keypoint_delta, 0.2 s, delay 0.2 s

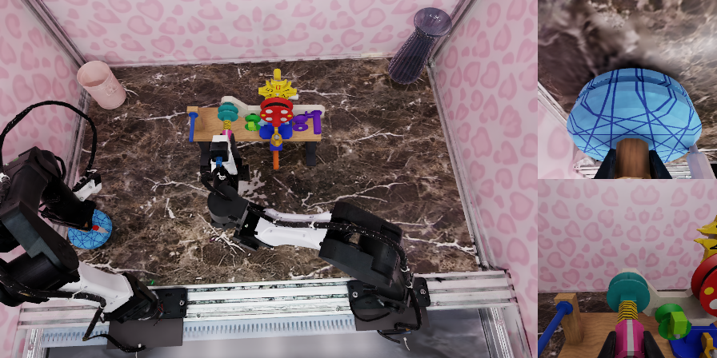R -94 651 334, -1 -1 100, 100 0 1, 21. L -481 823 174, -6 96 -26, 98 0 -22, 24. Camera 879, 0 94 34, 100 0 0

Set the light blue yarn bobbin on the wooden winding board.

R501500511516500501489501500 L500500500486500503513500497
